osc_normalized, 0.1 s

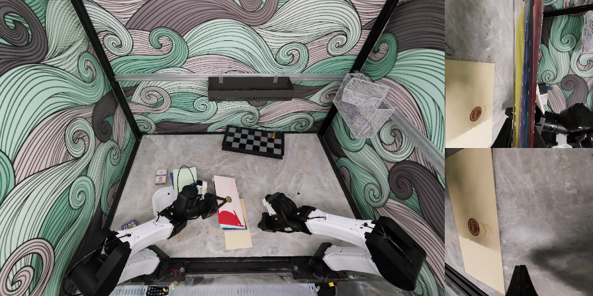R 161 -101 28, 17 50 -85, 4 -87 -50, 0. L 222 59 124, 40 -82 -41, 9 -41 91, 16. Camera -151 66 890, 66 -1 -75, -1 -100 0

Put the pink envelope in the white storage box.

[0.001, 0.004, 0.005, 0.008, -0.002, 0.000, 1.00, 0.098, 0.130, 0.035, -0.045, -0.073, 0.021, 1.00]
